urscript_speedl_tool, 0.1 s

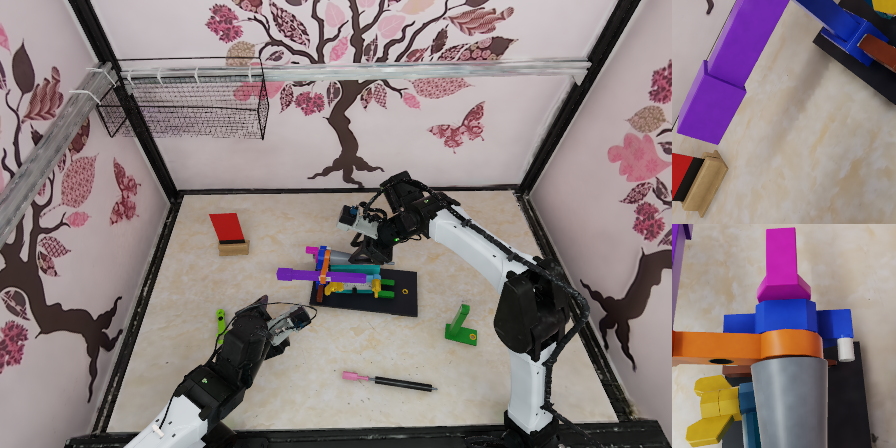R 43 719 513, -69 72 6, 13 4 99, 44. L -143 754 374, 16 46 87, 50 73 -48, 63. Camera 894, 0 77 64, 100 0 0

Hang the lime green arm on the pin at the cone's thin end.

speedl(in_tool([0.000, 0.000, 0.000, 0.00, 0.00, 0.00]), a=5) # right
rq_move(130) # right
speedl(in_tool([-0.091, 0.008, -0.036, -0.06, -0.29, -0.55]), a=5) # left
rq_move(71) # left
